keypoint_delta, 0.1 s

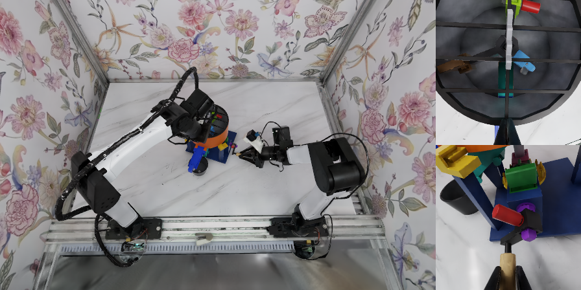R 106 854 444, -86 47 17, 32 25 91, 14. L -63 693 441, 17 92 36, 94 -4 -33, 0. Camera 903, 0 87 50, 100 0 0

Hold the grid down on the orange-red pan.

R498492491508507512499501487 L506526505487508487487507487
